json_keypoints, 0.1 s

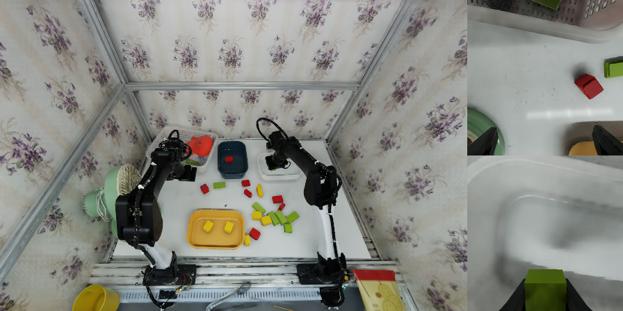R 489 -162 59, 21 5 -98, 25 -97 0, 31. L 369 287 141, 26 -1 -97, -5 -100 0, 89. Camera -123 64 889, 64 -1 -77, -1 -100 1
{"right": {"points": [464.3, -168.4, 176.2, 482.9, -137.7, 58.9, 495.8, -187.0, 59.1]}, "left": {"points": [338.1, 288.0, 256.8, 366.2, 232.1, 140.8, 371.5, 341.4, 141.0]}}

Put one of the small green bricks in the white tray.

{"right": {"points": [467.9, -167.4, 163.7, 494.8, -150.7, 47.5, 499.7, -170.1, 47.5]}, "left": {"points": [338.1, 287.9, 256.9, 366.0, 232.1, 140.7, 371.4, 341.4, 141.1]}}
